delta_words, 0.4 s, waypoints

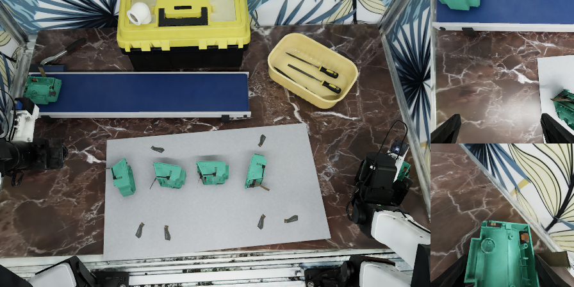R 438 817 267, 63 57 53, 75 -27 -60, 70. L -392 728 288, 1 91 42, 100 -1 1, 93. Camera 871, 0 92 39, 100 0 0

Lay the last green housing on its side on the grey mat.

R left 12 near 11 tipnear 5 cw 3 tipleft 5 close 13 L right 0 close 1
